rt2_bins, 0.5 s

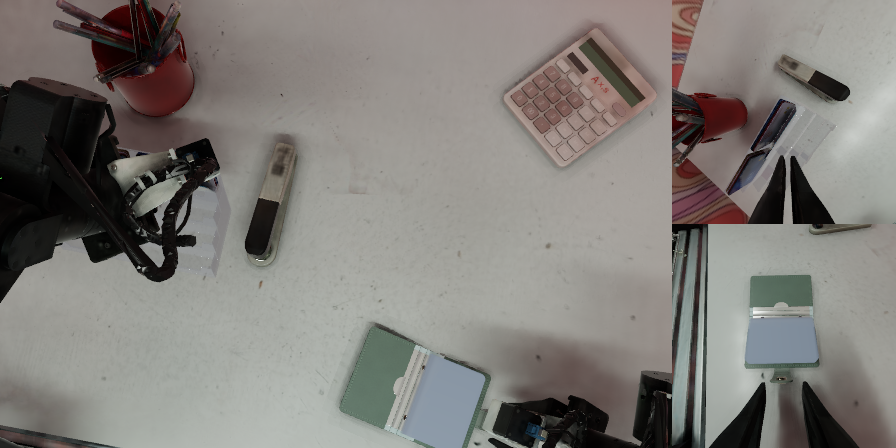R 151 -185 42, 15 67 -73, 97 -23 -1, 37. L 315 225 153, 39 -17 -91, -82 -52 -26, 4. Camera 158 -5 817, 23 6 -97, 18 -98 -1

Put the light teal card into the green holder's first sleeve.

0 128 128 128 128 128 128 148 134 129 123 162 165 82 231
